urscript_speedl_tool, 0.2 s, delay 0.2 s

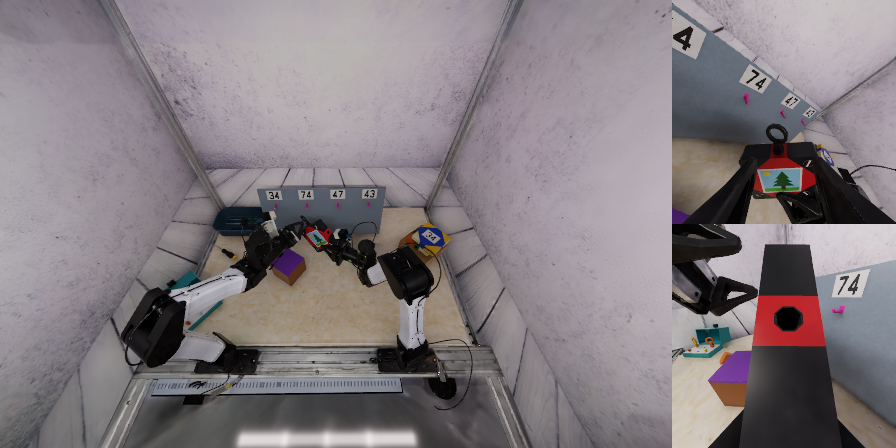R -44 733 531, -89 1 46, 46 11 88, 30. L -153 623 534, 47 11 87, 66 -70 -27, 56. Camera 893, 0 75 66, 100 0 0

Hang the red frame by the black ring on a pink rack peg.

speedl(in_tool([0.005, 0.003, -0.001, 0.00, 0.00, 0.02]), a=5) # right
rq_move(255) # right
speedl(in_tool([-0.004, 0.002, 0.000, 0.04, 0.00, 0.00]), a=5) # left
rq_move(90) # left
